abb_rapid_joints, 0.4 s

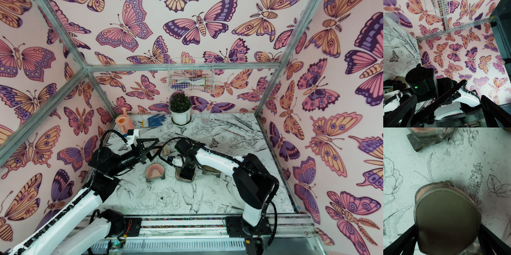R joints 47 106 75 -47 -6 -30, 251 -13 62, 6 23 -97, 97 -23 0, 85. L joints -21 52 34 22 39 -77, 253 93 323, 49 -87 6, -24 -7 97, 95. Camera -49 -48 798, 64 0 -77, -1 -100 -1
T_ROB_R: MoveAbsJ [46.6,105.8,74.7,-46.5,-6.3,-29.7], vmax, fine, tool0;
T_ROB_R: g_MoveTo 85.3;
T_ROB_L: MoveAbsJ [-21.0,51.8,33.7,21.7,38.9,-77.1], vmax, fine, tool0;
T_ROB_L: g_MoveTo 95.3;

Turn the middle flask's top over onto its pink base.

T_ROB_R: MoveAbsJ [46.5,105.7,75.2,-47.2,-6.7,-29.7], vmax, fine, tool0;
T_ROB_R: g_MoveTo 95.4;
